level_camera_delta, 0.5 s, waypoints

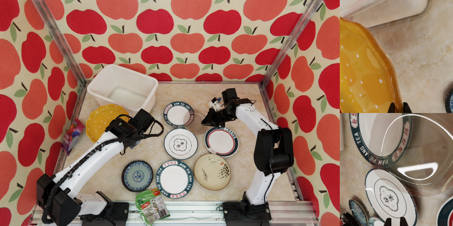R 181 835 474, -61 78 11, 78 62 -7, 11. L -185 733 364, -35 80 49, 72 57 -40, 10. Camera 946, 1 84 54, 100 -1 0

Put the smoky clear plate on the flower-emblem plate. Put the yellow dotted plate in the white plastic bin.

R492488497515492475508 L480458566504505514490
